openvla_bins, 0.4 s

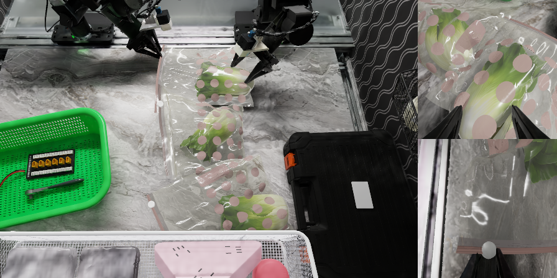R -161 -275 848, 60 49 63, -3 80 -60, 20. L 93 -193 757, -64 64 43, -58 -76 29, 62. Camera 716, 0 -38 -92

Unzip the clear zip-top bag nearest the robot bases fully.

129 128 127 126 129 128 16 128 128 128 127 128 128 172
